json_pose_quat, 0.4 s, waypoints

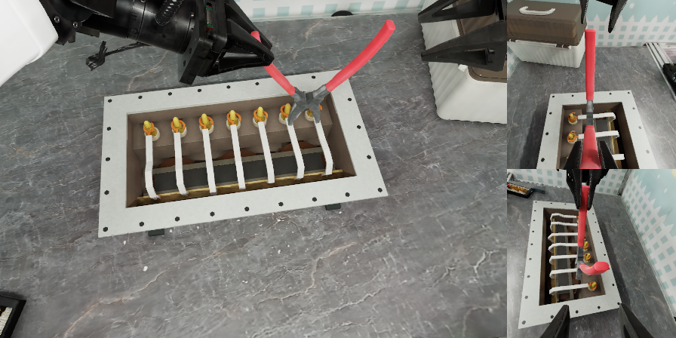R 374 -203 300, 22 83 -51, 97 -11 23, 44. L 386 -13 276, 1 -88 -47, -100 -1 -1, 15. Camera 102 23 565, 42 -5 -91, -9 -100 1
{"right": {"position": [0.374, -0.203, 0.300], "rotation": [0.247, -0.610, -0.620, -0.428], "gripper": 0.044}, "left": {"position": [0.386, -0.013, 0.276], "rotation": [0.359, 0.610, -0.604, 0.367], "gripper": 0.015}}

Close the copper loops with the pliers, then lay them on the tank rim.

{"right": {"position": [0.372, -0.202, 0.300], "rotation": [0.261, -0.611, -0.613, -0.427], "gripper": 0.045}, "left": {"position": [0.398, -0.023, 0.274], "rotation": [0.300, 0.535, -0.678, 0.406], "gripper": 0.000}}
